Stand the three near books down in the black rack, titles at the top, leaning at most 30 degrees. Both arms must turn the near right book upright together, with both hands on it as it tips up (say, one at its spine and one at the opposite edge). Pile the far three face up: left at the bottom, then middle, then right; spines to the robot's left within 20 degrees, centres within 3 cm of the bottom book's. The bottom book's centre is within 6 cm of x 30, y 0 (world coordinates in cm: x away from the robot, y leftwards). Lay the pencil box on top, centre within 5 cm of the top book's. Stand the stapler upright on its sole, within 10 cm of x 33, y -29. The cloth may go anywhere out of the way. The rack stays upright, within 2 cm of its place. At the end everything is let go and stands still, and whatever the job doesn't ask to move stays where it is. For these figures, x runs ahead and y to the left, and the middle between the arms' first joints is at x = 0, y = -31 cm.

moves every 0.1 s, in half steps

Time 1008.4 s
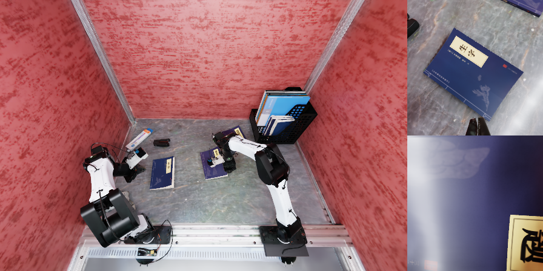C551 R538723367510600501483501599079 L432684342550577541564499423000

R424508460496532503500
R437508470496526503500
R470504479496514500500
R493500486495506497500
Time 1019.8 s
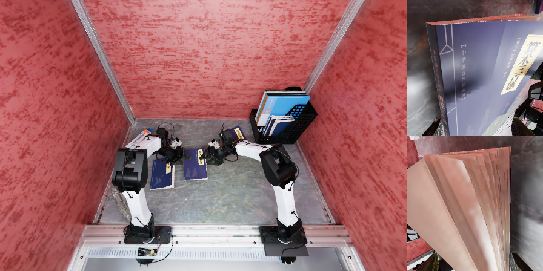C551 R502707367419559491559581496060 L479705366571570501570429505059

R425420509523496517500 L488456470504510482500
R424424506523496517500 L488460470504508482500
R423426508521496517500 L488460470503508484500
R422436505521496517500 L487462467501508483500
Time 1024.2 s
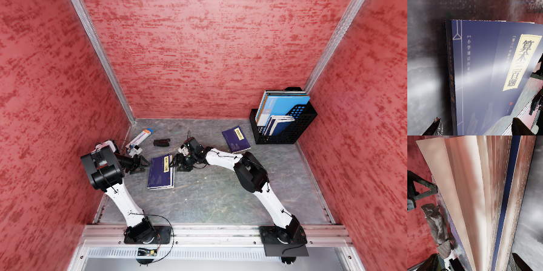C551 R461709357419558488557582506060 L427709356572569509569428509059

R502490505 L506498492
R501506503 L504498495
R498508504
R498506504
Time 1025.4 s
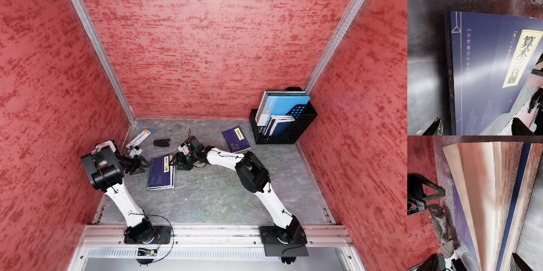C551 R461708358418557489556582508051 L427709355572569508569428509059

R544482585540496490460 L502456487540520514500
R565480619557494487460 L503440484557532520500
R575488635568490483479 L501436485565538526500
R585508624568486477491 L499446484564540528500
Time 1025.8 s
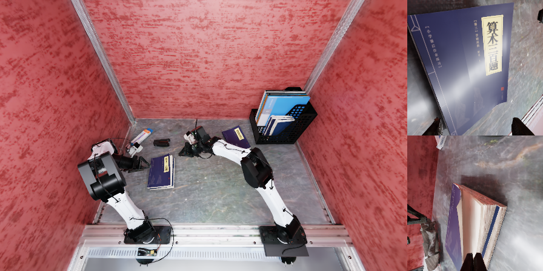C551 R470702377420560505559576528000 L429699352566573516575436482059

R586522612567482470500 L498454481564540528500
R591526603565478465500 L499458479562542532500
R593522602564478462500 L500460480564542533500
R601516599561476460500 L500464480563544536500
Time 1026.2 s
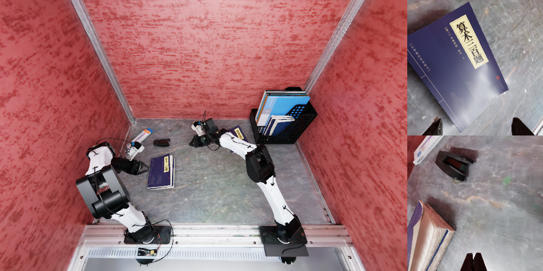C551 R485703395428566521565554553000 L431690346560576526576457451059

R607514597560476458500 L500466480562544538500
R614516592555474453500 L500470480561544540500
R618518587553472450500 L501472479560544542500
R622520580550472446500 L498484490543532531500
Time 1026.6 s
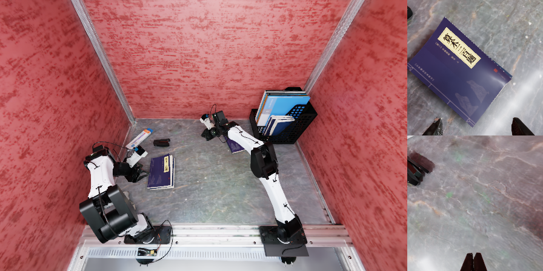C551 R503703412439571536567522570000 L434684341552577537569488428059

R624522574546470444500 L492494503526520519500
R628522565541470442500 L487504514514510509500
R629520563537468440500 L487508514506506505500
R635518555534468438500 L488508512
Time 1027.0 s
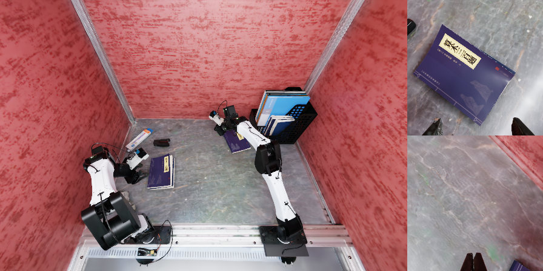C551 R524703425454575546561489579000 L434683340550577540564498423059

R638518550530466437500 L488508512
R642520541524466436500 L489506510
R643522539520464434500 L492504507
R646524529516464433500 L496500505
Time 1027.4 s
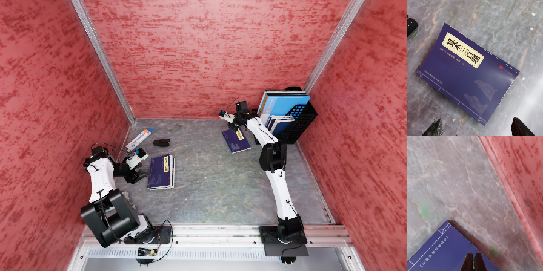C551 R547703435470579554543461581000 L432684341550577540564499423059

R647526521512464433500 L498498504
R647546512506462432500
R648562510503462433500
R598556502499470451500
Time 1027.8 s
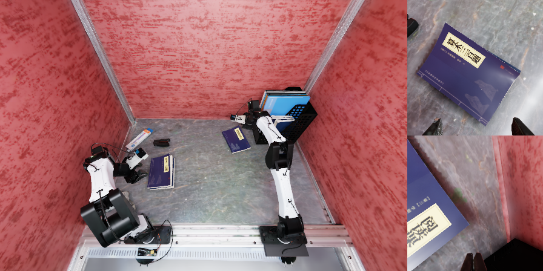C551 R572706438487582556517446583000 L432685341550577540564499423059

R549546494496478467500
R507530494497486483500
R485522495497488492500
R484522492495492496500
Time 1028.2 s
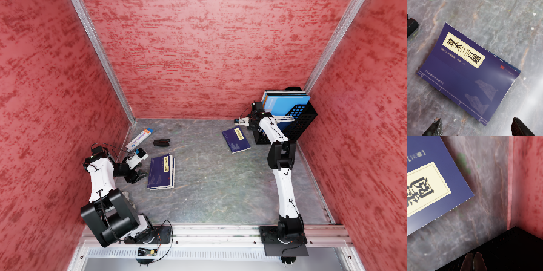C551 R577709439492583555507445583000 L432685341550577540564499423059

R486516493495494497500
R489516495496496498500
R494514495
R497508496
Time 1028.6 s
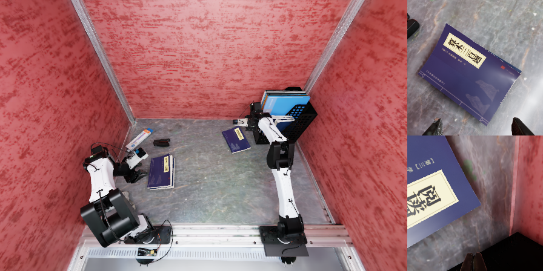C551 R576711438491583555504446584000 L432684342550577540564499423059

R502504496
R502504496
R502504496
R502504496
R502504496
R501504498
hold
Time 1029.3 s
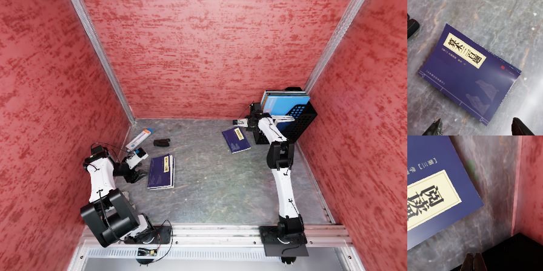C551 R576711438491584554504446584000 L432684342550577540564499423059

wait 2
R501516498
R499534497
R498544499
R498532508
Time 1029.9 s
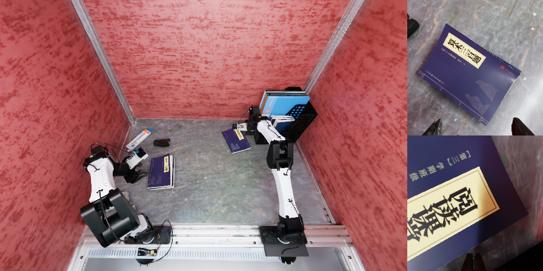C551 R576720435492587549504451587000 L432684342550577540564499423059

R498516519513500502500
R499512521513500502500
R499510517508500502500
R500522504
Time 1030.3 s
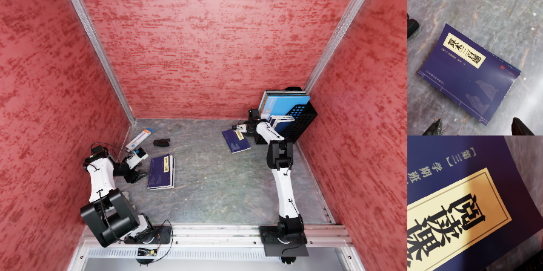C551 R576723436491585552504448585000 L432684342550577540564499423059

R497520501
R496520498
R496520489494500499500
R495520487491500500500
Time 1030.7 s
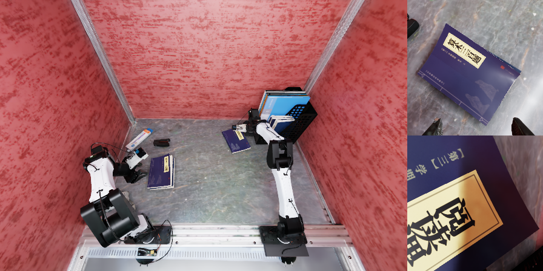C551 R576723438491583555504445584000 L432684342550577540564499423059

R490518484493500501500
R482516482493500501500
R467516480492496503500
R455516474490494506500
R439520469488488506500
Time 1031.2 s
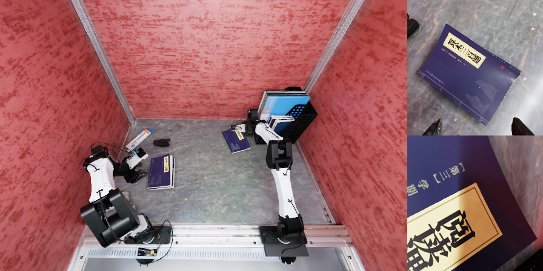C551 R574723438491583556503444583000 L432684342550577540564499423059

R430524465486482507500
R425524462484474506500
R424526460484470506500
R406526455484460506500
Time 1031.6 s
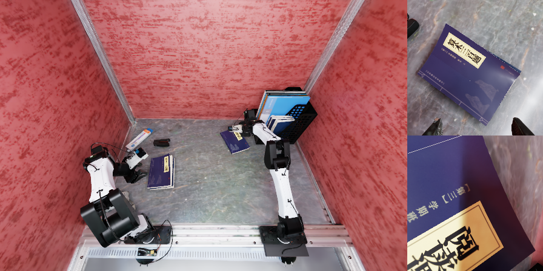C551 R567723437487583555497445583000 L432684342550577540564499423059

R387526453484452506500
R375526447486444507500
R372526444486442507500
R399526448487452505500
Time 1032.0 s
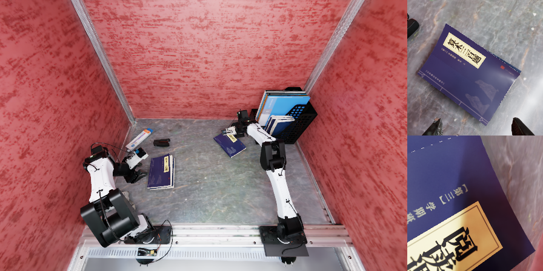C551 R552723433475583549479446581000 L432684342550577540564499423059

R406524447488454506500
R406524442488452506500
R417522445488458506500
R411522436488456506500
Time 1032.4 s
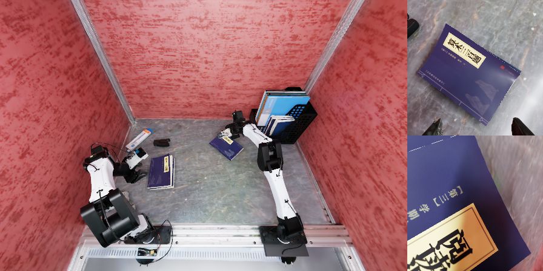C551 R542723429466583544465445576000 L432684342550577540564499423059

R405520429489454504500
R421520434489460504500
R432520434488466503500
R442520435484472501500
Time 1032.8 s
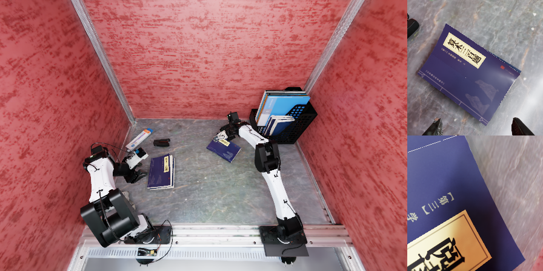C551 R533723426460582541454444569000 L432684342550577540564499423059

R467520444483482499500
R485518453482492496500
R500508458480496495500
R509500462478496494500
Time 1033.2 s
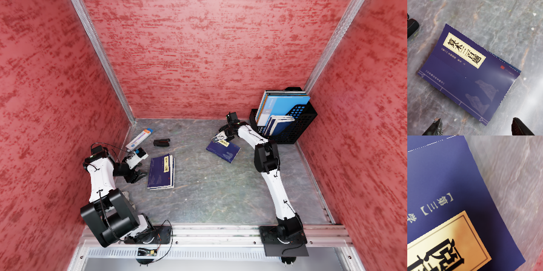C551 R532723424459583538452445568000 L432684342550577540564499423059

R509466482486496498500
R504432511497498501500
R499442515
R497464505
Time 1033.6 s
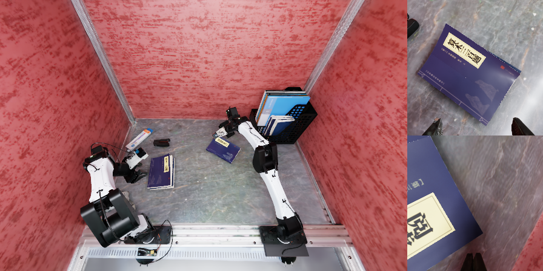C551 R531715426459583538451445568000 L432684342550577540564499423059

R505494489493498501500
R504502491493498501500
R502496496
R500492500
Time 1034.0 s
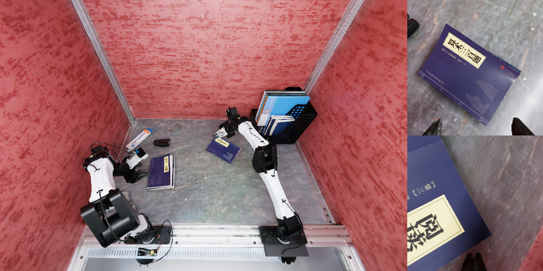C551 R532716424460585535450448569000 L432684342550577540564499423059

R499490502
R501488503
R500490504
hold
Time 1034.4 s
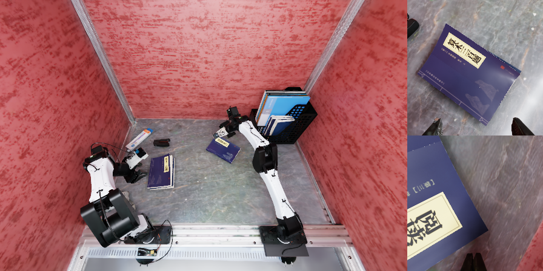C551 R532715425459584535451447569000 L432684342550577540564499423059

hold
hold
R498506499
R498506499
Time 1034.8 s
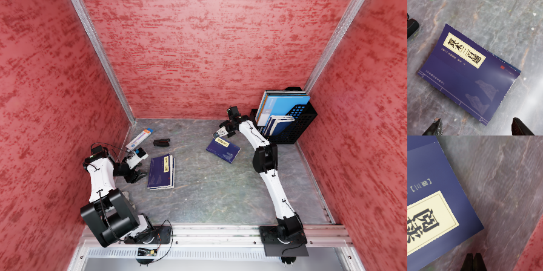C551 R532714425458584535451447569000 L432684342550577540564499423059

R498504499
R498502499
hold
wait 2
R510468494492520507500
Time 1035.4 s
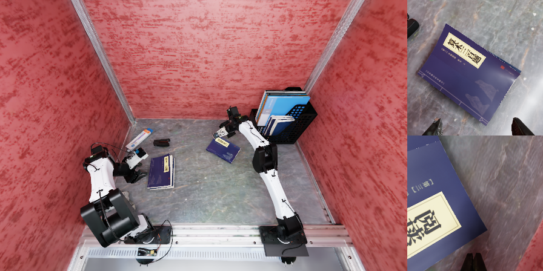C551 R532715425458584535451447569000 L432684342550577540564499423059

R521438488482540514500
R529434485473558520500
R535426486470570521500
R541422493472576522500
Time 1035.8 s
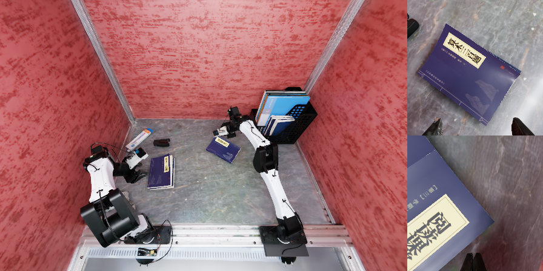C551 R535715422461587531472457586000 L432684342550577540564499423059

R542426496472578522500
R540434495472580522500
R541440493470580521500
R540442490471582519500
